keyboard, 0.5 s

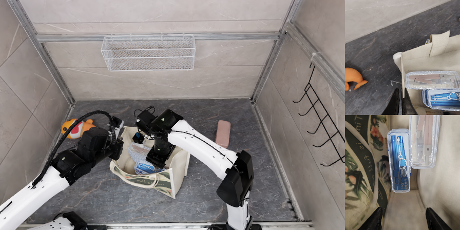R -51 682 353, -12 99 4, 45 2 89, 62. L -216 651 423, 24 61 76, 91 13 -39, 3. Camera 886, -1 76 65, 100 1 0

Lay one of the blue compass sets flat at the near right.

R> a2 f41 s4 k5 q3 l2 L> x3
